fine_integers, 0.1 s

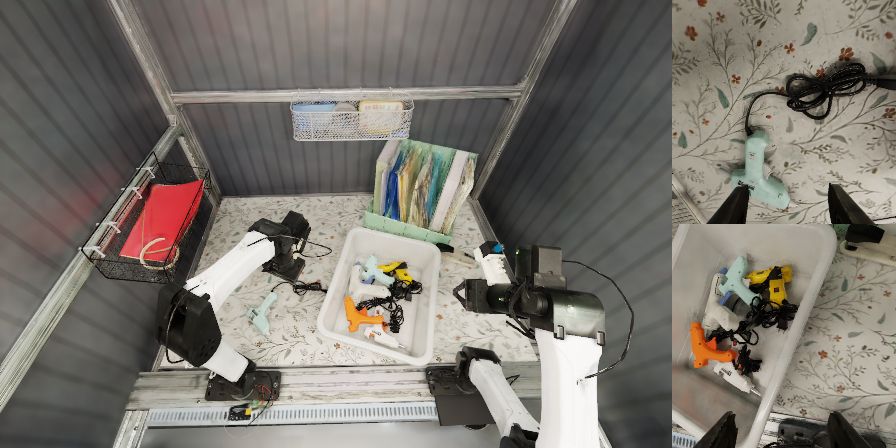R 136 -272 268, 52 24 -82, 6 -97 -24, 53. L 268 191 147, 16 8 -98, -40 -90 -14, 53. Camera -150 33 875, 64 0 -77, -2 -100 -2
13584,-27207,26787,-27754,81,-7909,5336,26833,19071,14716,-29531,6398,-2078,5294

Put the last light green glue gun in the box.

13596,-27207,26798,-27751,77,-7920,5346,25119,24592,12030,-30064,9045,-1719,4770
